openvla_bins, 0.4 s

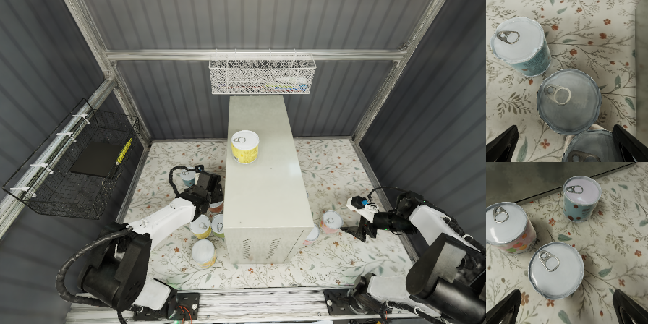R 381 203 730, -63 12 77, 48 -73 50, 90. L -157 123 822, -14 -4 99, 98 -14 13, 91. Camera 794, -1 -63 -77

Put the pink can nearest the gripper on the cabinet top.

129 131 132 129 128 128 254 127 128 128 128 127 128 255
